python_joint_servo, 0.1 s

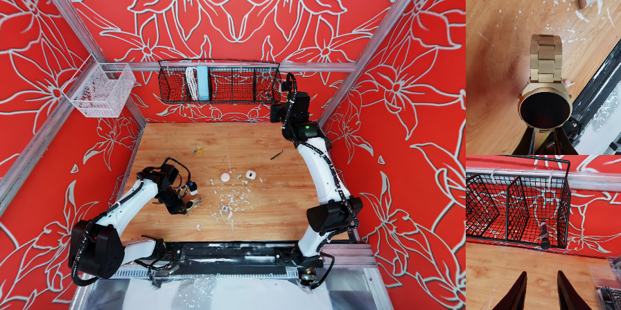R joints 14 109 115 -29 3 1, 546 -184 350, 90 16 -40, 18 -98 0, 35. L joints -10 81 51 -71 21 38, 162 210 77, -23 -33 -91, -68 -62 40, 23. Camera -3 -15 850, 51 1 -86, 4 -100 1
right.servo_j([0.238, 1.896, 2.001, -0.506, 0.061, 0.016])
right.gripper.move(0.035)
left.servo_j([-0.172, 1.414, 0.892, -1.237, 0.372, 0.665])
left.gripper.move(0.023)

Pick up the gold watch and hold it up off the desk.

left.servo_j([-0.104, 1.520, 0.945, -1.278, 0.569, 0.645])
left.gripper.move(0.000)
